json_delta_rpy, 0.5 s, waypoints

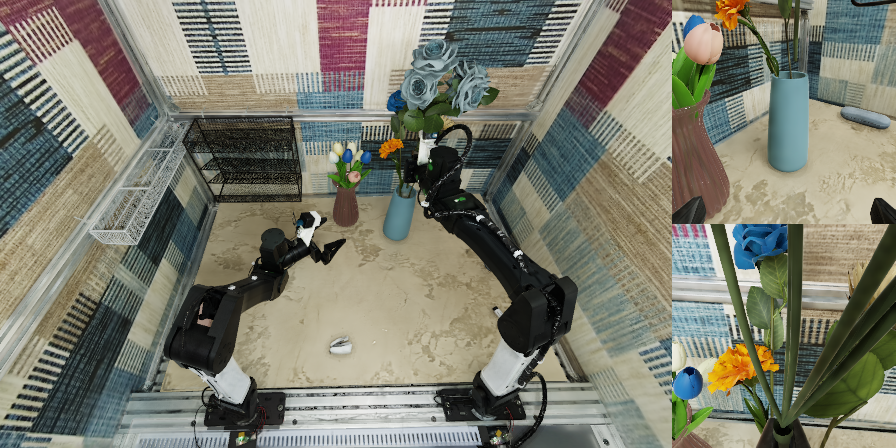R 547 -164 373, 99 5 -16, 5 -100 1, 8. L 408 73 215, 55 -83 -2, -83 -55 2, 90. Camera -85 59 870, 62 0 -78, -2 -100 -2

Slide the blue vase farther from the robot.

{"right": {"position": {"x": 12.0, "y": 3.8, "z": -101.8}, "rotation": {"roll": -3.6, "pitch": -0.5, "yaw": 0.6}, "grip": 0.00}, "left": {"position": {"x": 0.0, "y": 0.0, "z": -0.6}, "rotation": {"roll": 0.1, "pitch": 0.3, "yaw": 0.1}, "grip": 1.00}}
